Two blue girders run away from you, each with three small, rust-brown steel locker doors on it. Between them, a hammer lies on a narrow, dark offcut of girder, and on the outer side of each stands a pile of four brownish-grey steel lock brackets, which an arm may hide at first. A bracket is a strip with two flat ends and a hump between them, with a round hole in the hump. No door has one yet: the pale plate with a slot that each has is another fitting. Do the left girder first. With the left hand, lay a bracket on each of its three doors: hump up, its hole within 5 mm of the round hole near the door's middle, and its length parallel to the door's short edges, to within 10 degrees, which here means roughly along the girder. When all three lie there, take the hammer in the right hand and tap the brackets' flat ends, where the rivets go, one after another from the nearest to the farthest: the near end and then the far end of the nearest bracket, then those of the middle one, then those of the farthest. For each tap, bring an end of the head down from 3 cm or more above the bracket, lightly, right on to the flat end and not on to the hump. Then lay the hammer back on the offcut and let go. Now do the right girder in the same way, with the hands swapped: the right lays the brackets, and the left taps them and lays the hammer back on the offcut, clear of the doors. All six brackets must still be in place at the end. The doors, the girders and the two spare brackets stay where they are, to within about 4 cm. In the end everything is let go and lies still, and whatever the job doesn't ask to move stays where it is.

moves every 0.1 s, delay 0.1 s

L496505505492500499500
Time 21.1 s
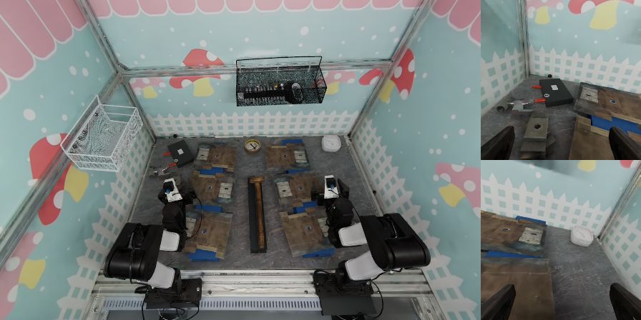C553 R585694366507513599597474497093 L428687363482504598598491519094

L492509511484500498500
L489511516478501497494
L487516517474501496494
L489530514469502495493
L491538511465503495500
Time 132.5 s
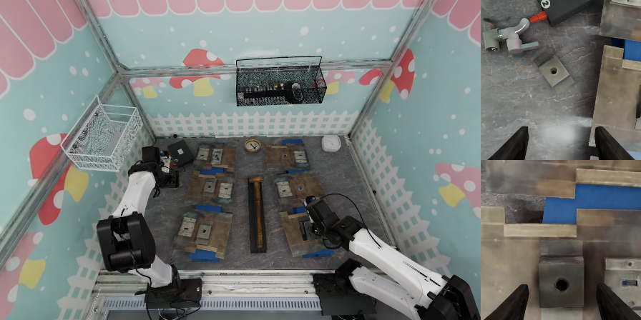C553 R562706322492591541598500520066 L418693366498591541600500504067

R529480497498514499500
R537492495496516498500
R539496496496517499500
R534495498498515499500
R534496499499514500500
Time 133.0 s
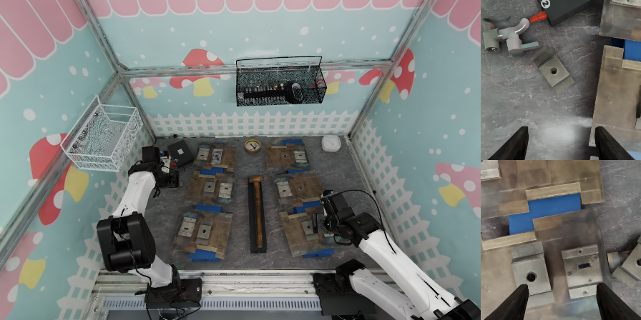C553 R575699323502591542600500495066 L418693366498591541600500504067

R534497499499513500500
R531499500498512500500
R531501499498512501500
R532502500498512502500
R528503501499510502500
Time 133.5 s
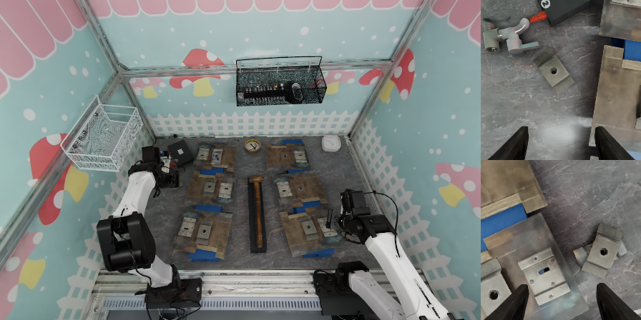C553 R590698323513591540596499472066 L418693366498591541600500504067

R527507503499510501500
R523510505500509501500
R523512505500510502500
R515508505501506502500
R510508507502504501500
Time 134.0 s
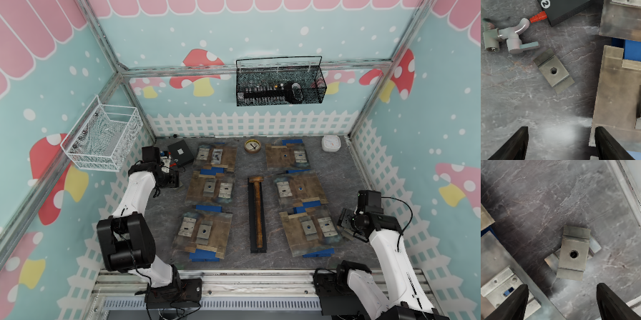C553 R602702322521592534588498452066 L418693366498591541600500504067

R508508507502503501500
R509510506501504501500
R510509505501505501500
R508507505502504501500
R508506505502504501500
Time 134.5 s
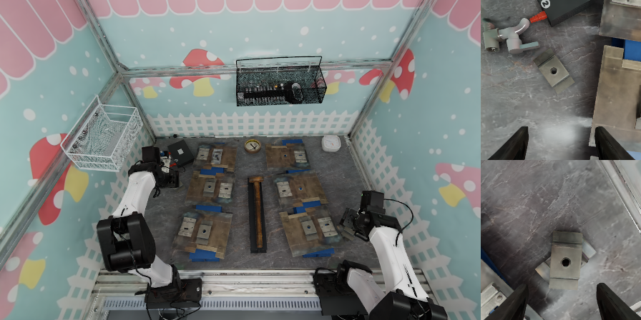C553 R606705322523592533585498447066 L418693366498591541600500504067

R507506504502504501500
R507507504501504501500
R506507503501504501500
R505504503501503501500
R503502503
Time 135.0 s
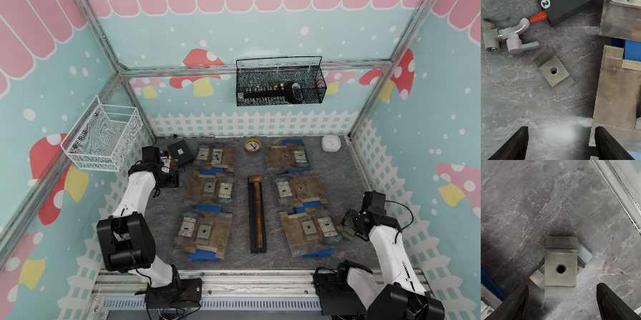C553 R609707323524591532582499443066 L418693366498591541600500504067

R502501503
R501501502
R501501502
R501502502
R501501501
